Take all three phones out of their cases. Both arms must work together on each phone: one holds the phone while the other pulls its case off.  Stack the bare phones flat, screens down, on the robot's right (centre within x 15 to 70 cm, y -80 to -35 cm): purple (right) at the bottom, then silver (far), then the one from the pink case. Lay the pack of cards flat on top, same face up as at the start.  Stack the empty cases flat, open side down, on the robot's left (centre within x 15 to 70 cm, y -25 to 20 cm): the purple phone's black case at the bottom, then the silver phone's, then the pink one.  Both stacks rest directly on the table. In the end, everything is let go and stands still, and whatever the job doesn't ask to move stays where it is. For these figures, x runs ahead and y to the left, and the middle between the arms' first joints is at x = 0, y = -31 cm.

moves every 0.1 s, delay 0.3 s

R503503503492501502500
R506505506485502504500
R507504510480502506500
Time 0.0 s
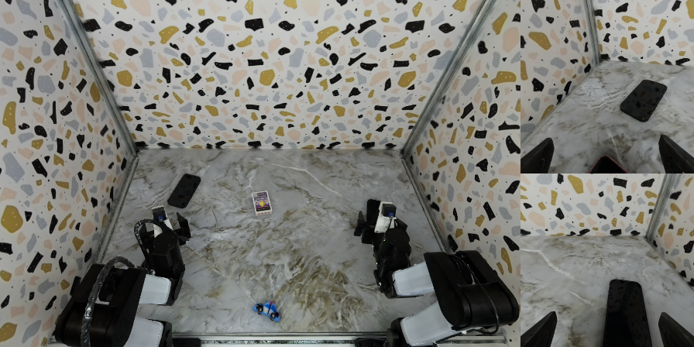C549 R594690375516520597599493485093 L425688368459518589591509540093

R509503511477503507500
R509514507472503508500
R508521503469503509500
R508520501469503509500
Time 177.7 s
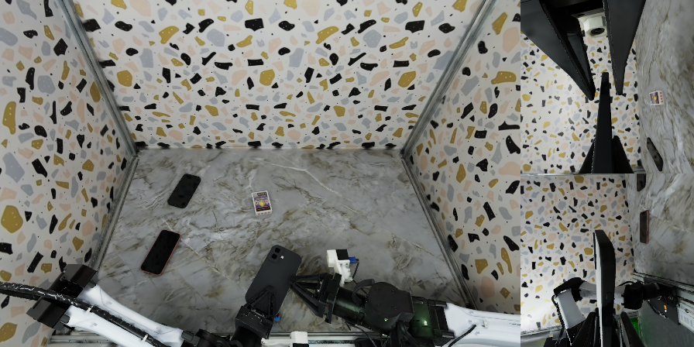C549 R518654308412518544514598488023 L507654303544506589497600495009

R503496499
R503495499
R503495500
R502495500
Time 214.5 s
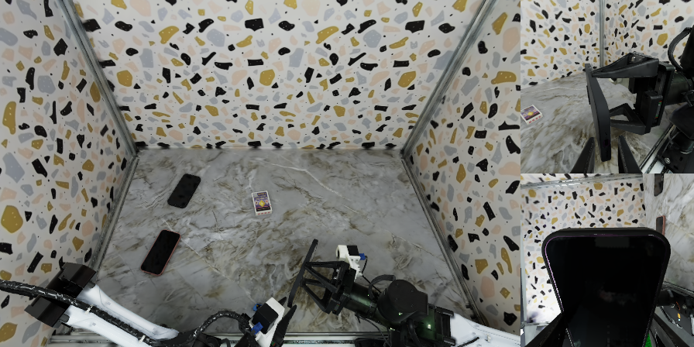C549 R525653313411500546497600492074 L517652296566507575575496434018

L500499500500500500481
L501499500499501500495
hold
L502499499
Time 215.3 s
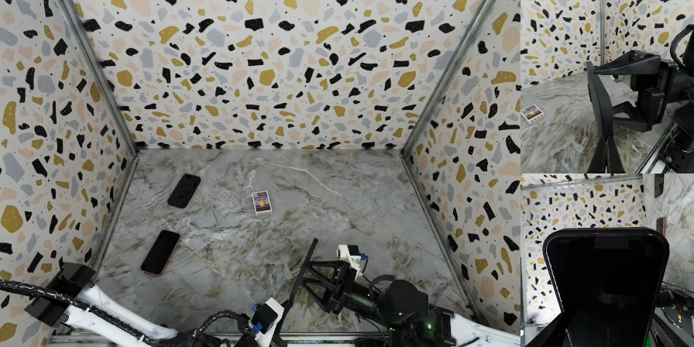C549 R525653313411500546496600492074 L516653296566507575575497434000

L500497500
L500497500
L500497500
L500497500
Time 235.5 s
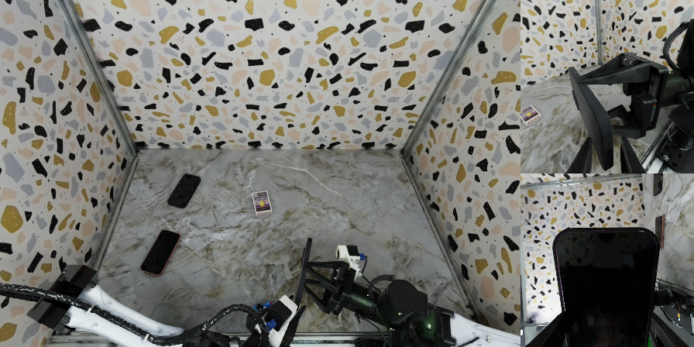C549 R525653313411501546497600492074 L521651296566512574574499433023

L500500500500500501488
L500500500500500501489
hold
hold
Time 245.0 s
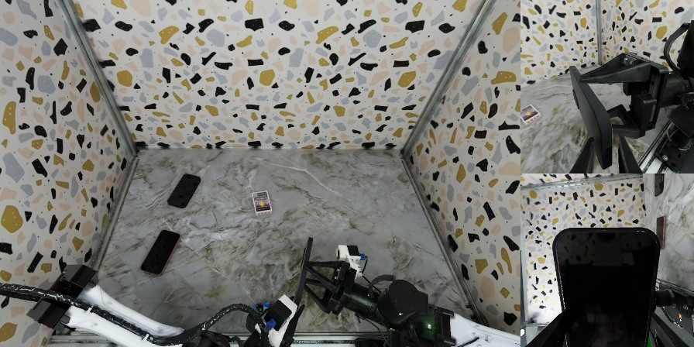C549 R525653313411500546496600492074 L521651296566512574575499433019

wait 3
R500499500500503500490 L499500502501497500509
R500499501500505500490 L498500504501494500509
R501499502500507500490 L497501506502491500505
R501498503500509500490 L497502506502490500500
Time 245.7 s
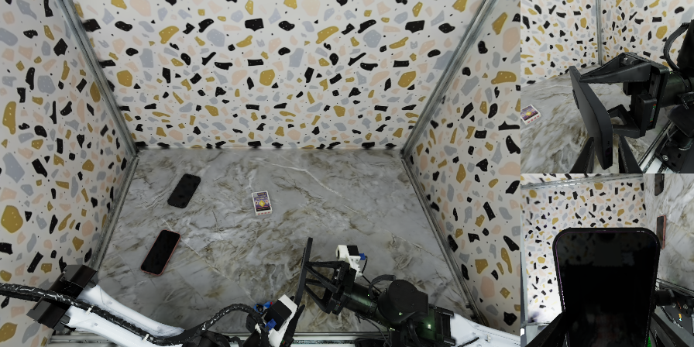C549 R525653313411500546496600492074 L521651296566512574575499433021

R502498506500511500490 L497503506502489501500
R502497507500512501490 L496502506502488500500
R503494508501513502490 L496502507502488500500
R503491508501513503490 L495503507502488500500
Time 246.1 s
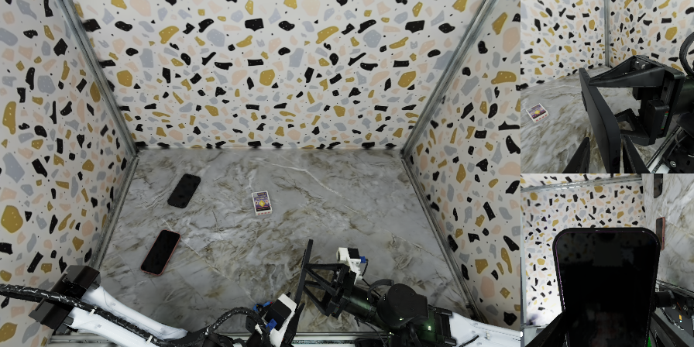C549 R525654312412501548497600492074 L520651297561511579579500439027

R503490507501513504490 L494504508503488501500
R504489508501513504490 L494504508503487501500
R504488507501510504490 L496505510502490501500
R505488507501508504490 L498505511502494501500
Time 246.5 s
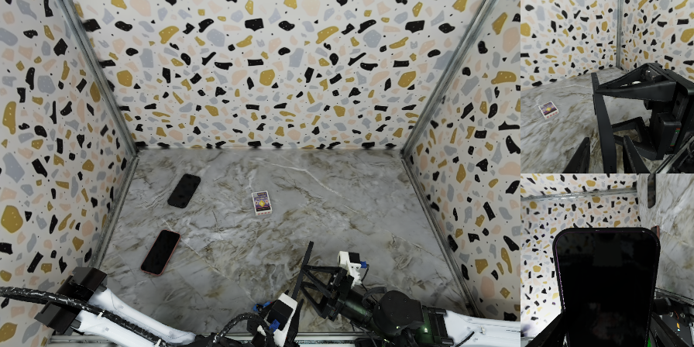C549 R524655312417503555498600492074 L519651299552510585585500447027

R504488505500505504490 L498505512502496501500
R502489503500503504490 L500505512502497501500
R501490501500502503490 L501506511502498502500
R501490500500502503490 L502506511
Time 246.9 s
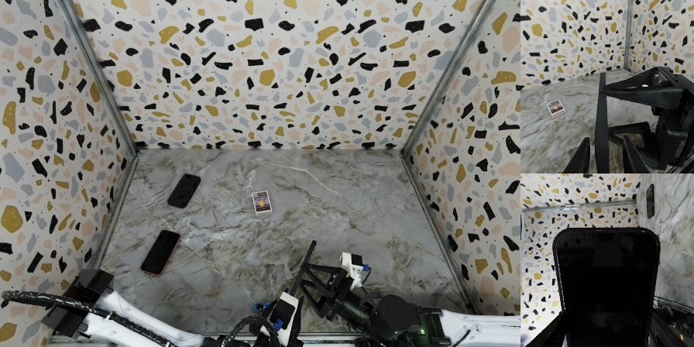C549 R525655313421502561497600493074 L519651300546509588589500454027

R500492500 L502506508
R500493500 L502507505
R500495501 L501508503
R500498500 L500509503
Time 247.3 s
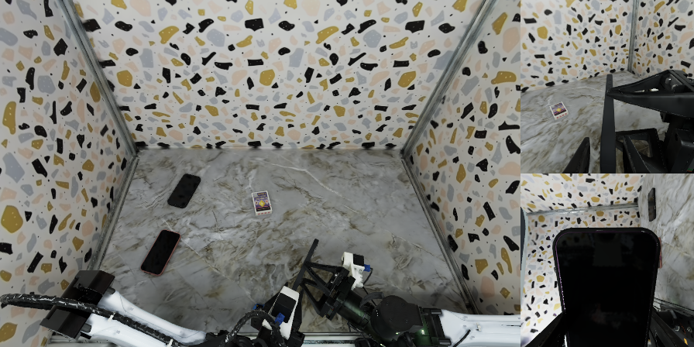C549 R526654313422501563496600493074 L519650303544507590590500456027

L500510503
L500509503
L500507502
L500504501
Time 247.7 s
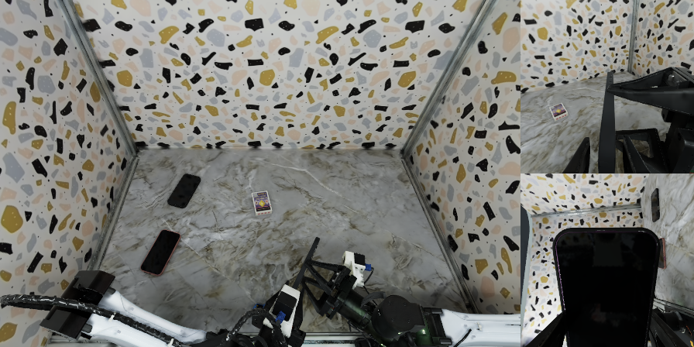C549 R526652314423499564494600494073 L520650304544507590590500456027

L500502500
hold
hold
hold
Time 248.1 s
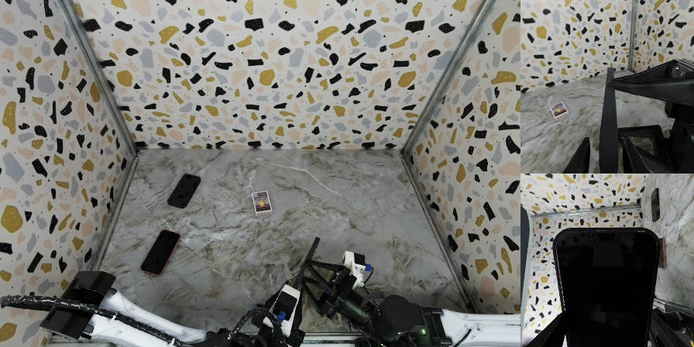C549 R526652314423499564494600493073 L520652304544508589590502456027

L500501500500500500472
L500501500500500500472
L499500501500499500490
L498500501500498500492
L498500501500498500492
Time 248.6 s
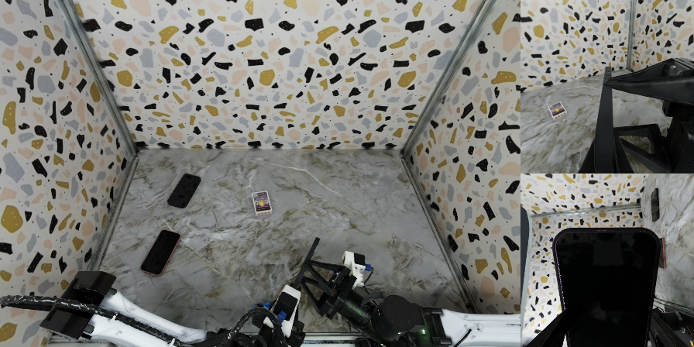C549 R526652314423500564494600493074 L520652304545508589589502454009

L498499501501498500492
L498499501
L498498501
L498498501
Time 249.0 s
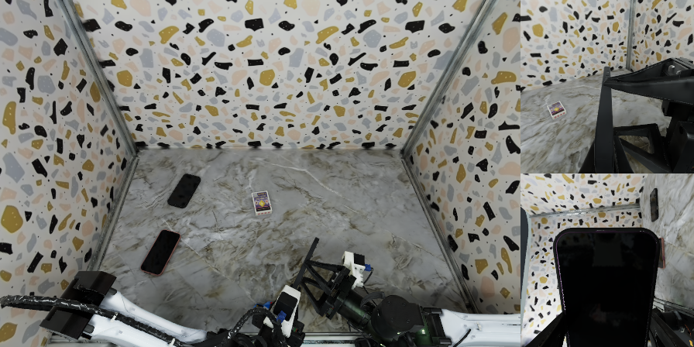C549 R525653314423500564494600493074 L520653304546508589589501454009

L498498501
L498498501
L498498501
L498498501
L498498501
L498499501
L499499502
L499499502
L499499502
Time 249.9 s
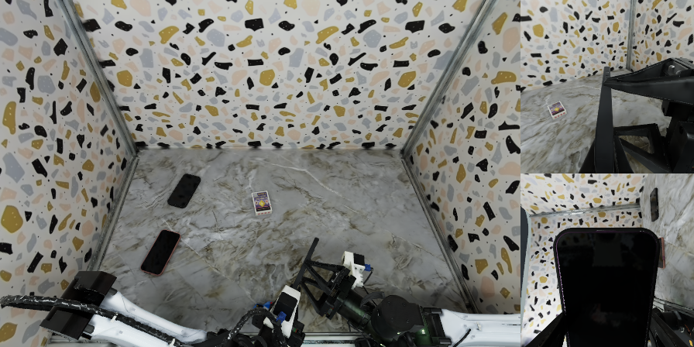C549 R525653314423500563494600493073 L520652304545508589589501454009

L499500502
L499500502
R500502500500500499514
R500502500500500499513 L499500501
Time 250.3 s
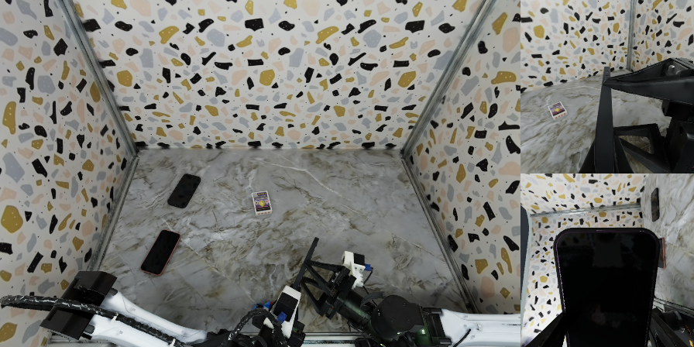C549 R525652314423500563494600494073 L520652304545508589589502455009

R500502500500500499509
R500502500 L504501496498504499492
R500502500 L506502494497506500492
R499503500 L507503494497506500492
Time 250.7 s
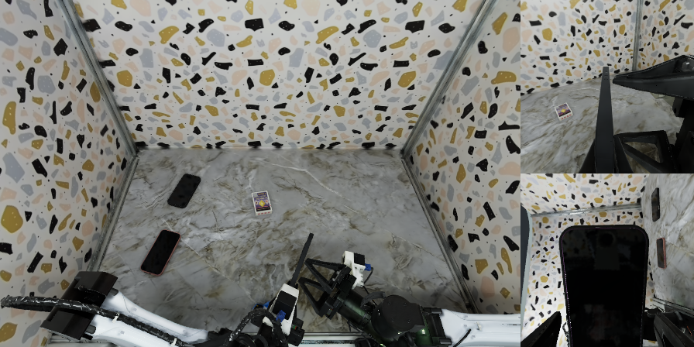C549 R525652314423499563494600494085 L518652305540506591591503459009

R500503500 L506502494497506499492
R500503500 L505500496497505498492
R499503500 L504499497498503498492
R499503500 L502498498499502498492
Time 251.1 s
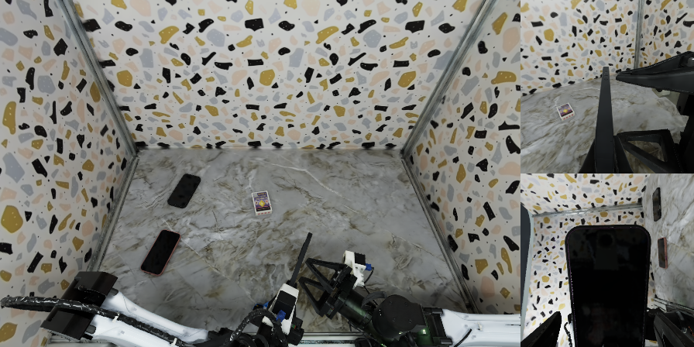C549 R526652314423499563493600494085 L518652305541506591591504459009

R500503500 L500497499
R500503500 L500497499
R500503500 L500497499
R500503500
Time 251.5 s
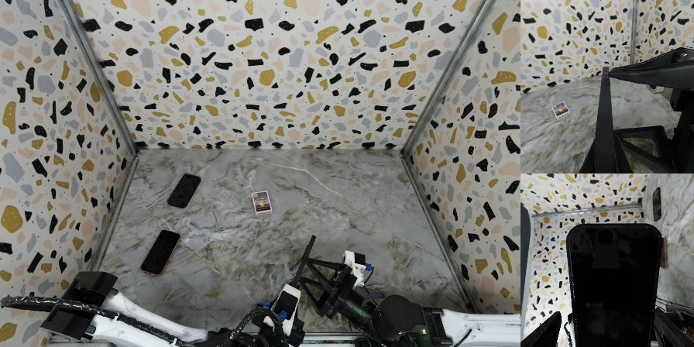C549 R526652314423499563493600494085 L520653305543508590590504456009

R499502500
R500502500
hold
hold
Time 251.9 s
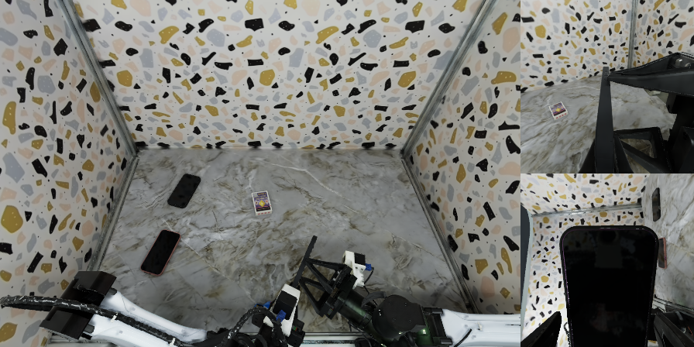C549 R526652314423499563494600494085 L520652304545508589589501455009

hold
hold
R500500501501496502500
R499500501501493502500
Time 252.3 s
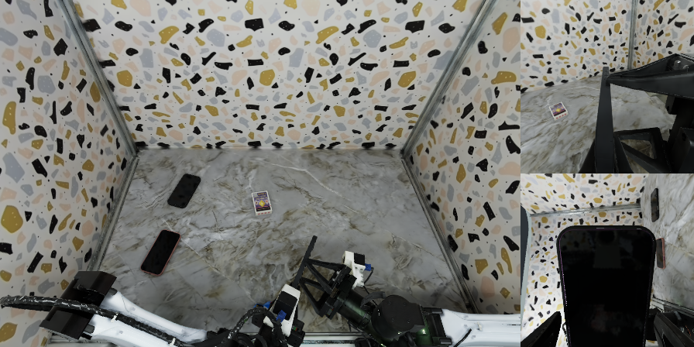C549 R526652314423500563495600494085 L520652304545508589589502455009

R499501501502490503500
R498504498502488503500
R496507495503486502500
R495506494503485503500
R494505493503484503500
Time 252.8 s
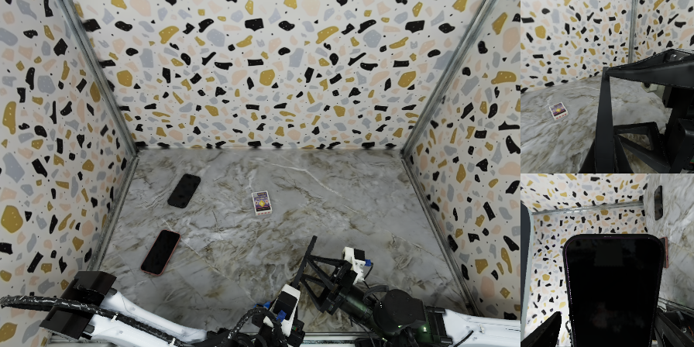C549 R526651315421498561493600494085 L520652304545508589589502455009

R494503493503484504500
R495501491503487504500
R495500490502490504500
R496500491502493503500
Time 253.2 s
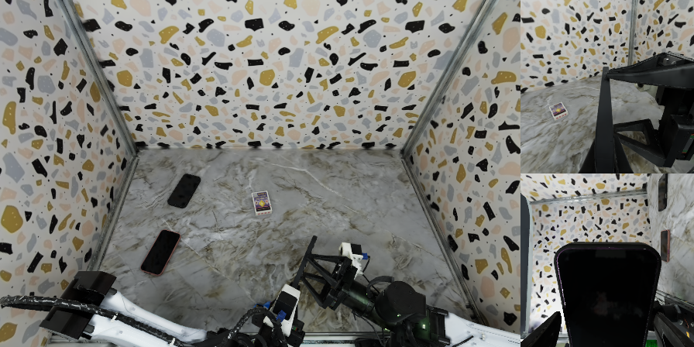C549 R526653317415496553492600495085 L520652304545508589589502455009

R498500494501496503500
R499502497501497502500
R500502498
hold
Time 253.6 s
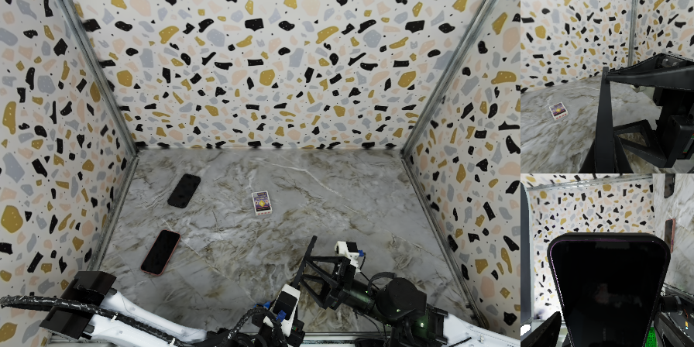C549 R525652315411494546491599496085 L520652304545508589589502455009

hold
hold
hold
hold
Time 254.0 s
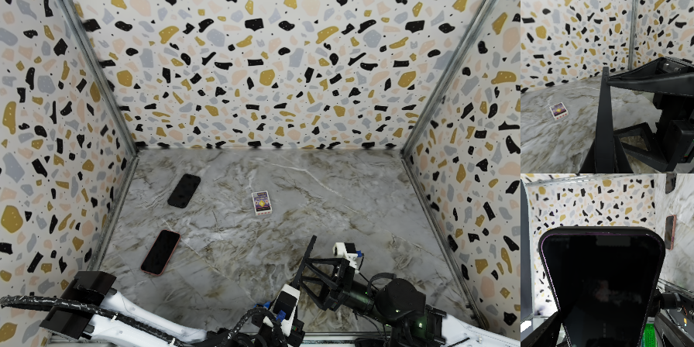C549 R524653314410493544490599496085 L520652304544507589590502455009

hold
hold
hold
R500502501499501500495
